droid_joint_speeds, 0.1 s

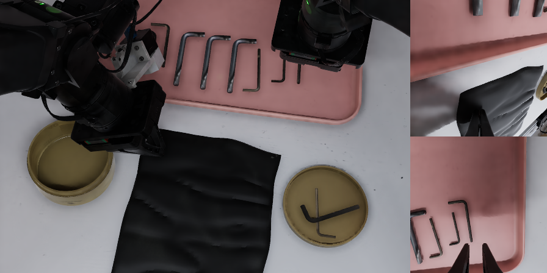R joints 23 123 98 -54 10 35, 431 -151 53, 23 -6 -97, -24 -97 0, 13. L joints -27 118 78 -39 30 -20, 322 40 18, -10 -51 -86, -15 -84 52, 0. Camera 3 1 701, 44 -3 -90, -1 -100 3

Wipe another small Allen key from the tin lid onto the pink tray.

[0.30, -0.66, -0.86, -0.23, 0.01, 1.93, 0.80, 0.00, 0.00, 0.00, 0.00, 0.00, 0.00, 1.00]
